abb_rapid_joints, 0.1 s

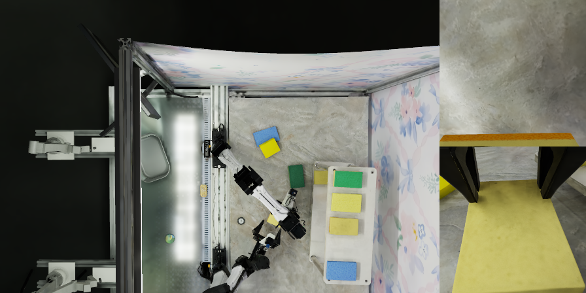R joints 29 77 14 46 -32 -9, 248 -69 122, 46 85 -26, 88 -48 -1, 90. L joints -46 123 116 -85 -7 -111, 298 28 133, 5 11 -99, 91 -42 0, 55. Camera 5 357 2005, 0 -2 -100, 100 0 0
T_ROB_R: MoveAbsJ [28.7,77.2,13.7,46.0,-31.9,-9.1], vmax, fine, tool0;
T_ROB_R: g_MoveTo 90.2;
T_ROB_L: MoveAbsJ [-46.0,122.9,116.2,-85.1,-6.8,-111.4], vmax, fine, tool0;
T_ROB_L: g_MoveTo 55.1;

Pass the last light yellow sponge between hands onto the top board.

T_ROB_R: MoveAbsJ [31.1,84.0,20.5,46.7,-32.0,-8.9], vmax, fine, tool0;
T_ROB_R: g_MoveTo 90.8;
T_ROB_L: g_MoveTo 14.1;
